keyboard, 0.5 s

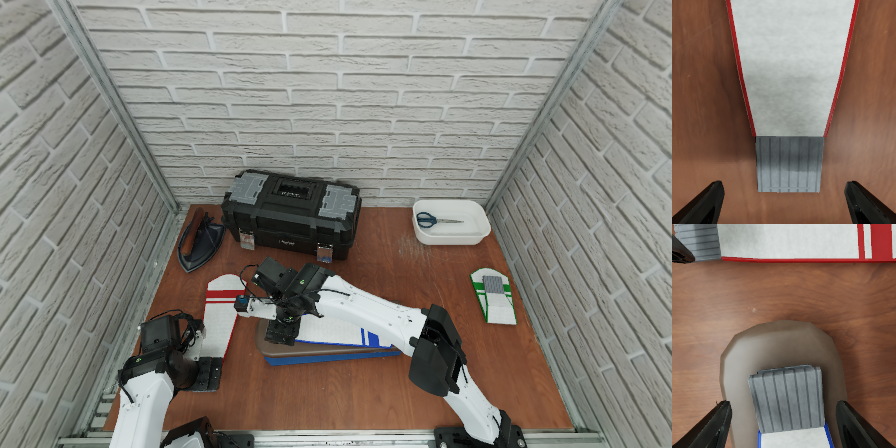R -124 745 285, -36 93 2, 8 1 100, 76. L -310 816 187, -1 98 19, 100 0 4, 81. Camera 864, 2 78 63, 100 -2 0

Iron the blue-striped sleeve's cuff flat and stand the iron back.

R> d93 r2 w4 k12 e21 j2 x15 L> a41 r40 w113 i6 e2
